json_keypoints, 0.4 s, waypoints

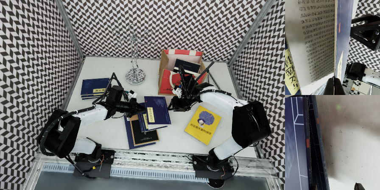R 261 -97 89, 1 49 -87, 15 -86 -49, 37. L 230 62 122, 14 -89 -43, 12 -41 90, 0. Camera -170 45 867, 55 3 -83, 6 -100 0
{"right": {"points": [259.6, -156.6, 193.8, 256.6, -73.0, 103.2, 265.1, -121.8, 75.6]}, "left": {"points": [212.6, 169.7, 173.4, 230.9, 58.3, 131.6, 228.4, 66.7, 113.1]}}

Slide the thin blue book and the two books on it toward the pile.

{"right": {"points": [259.8, -158.0, 193.4, 257.2, -74.4, 102.9, 265.7, -122.8, 75.4]}, "left": {"points": [206.5, 175.0, 139.4, 232.0, 65.7, 95.7, 229.0, 74.3, 77.4]}}
